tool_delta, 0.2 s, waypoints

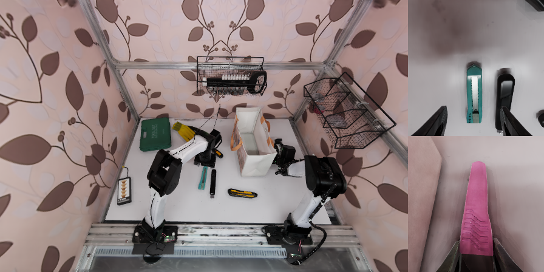R 405 877 562, -7 60 80, 100 7 4, 33. L 1 821 445, -1 100 0, 98 1 -19, 62. Camera 891, 0 78 62, 100 1 0

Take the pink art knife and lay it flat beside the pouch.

R502496501501501500467 L500500500500500500501
